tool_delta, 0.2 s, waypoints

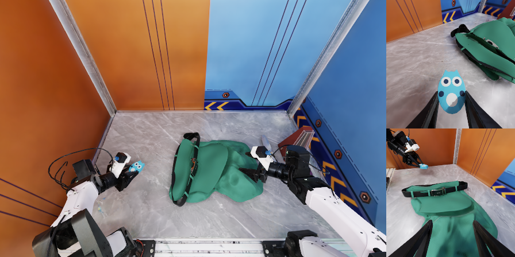R 210 614 343, -80 36 49, 49 -10 87, 73. L -267 682 340, 55 53 65, 77 -1 -64, 44. Camera 793, 0 76 65, 100 0 0

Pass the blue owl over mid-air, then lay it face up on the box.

R500500500501499500501 L527523506491502506456
